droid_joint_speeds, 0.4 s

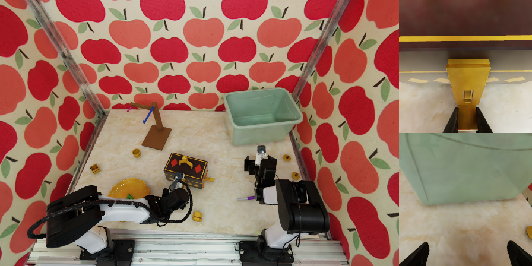R joints -2 93 19 50 4 -6, 381 -329 78, 91 -11 -40, -6 -99 13, 93. L joints -63 93 35 5 -32 -36, 233 38 38, 70 -21 -69, -28 -96 1, 20. Camera -87 -64 885, 61 2 -79, 1 -100 -1

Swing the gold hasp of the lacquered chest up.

[0.00, 0.00, 0.00, 0.00, 0.00, 0.00, 0.00, 0.17, -0.01, 0.55, -1.05, 0.48, -0.05, 1.00]
